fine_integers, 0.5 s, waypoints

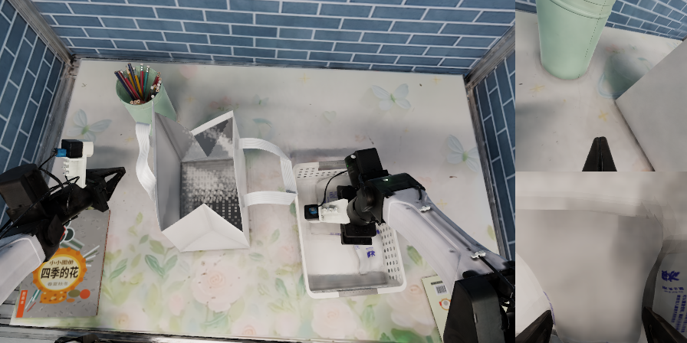R 322 -208 19, 1 6 -100, 100 6 2, 81. L 381 315 104, 72 -50 -48, -35 -86 38, 0. Camera 147 -1 796, 34 1 -94, 6 -100 1
32160,-20805,1907,-21270,-22650,-819,8124,38076,31500,10354,23252,-1892,12042,0

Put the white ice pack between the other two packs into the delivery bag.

31769,-21231,1488,-21520,-22666,-419,8120,38028,31506,10289,23200,-1918,12031,0
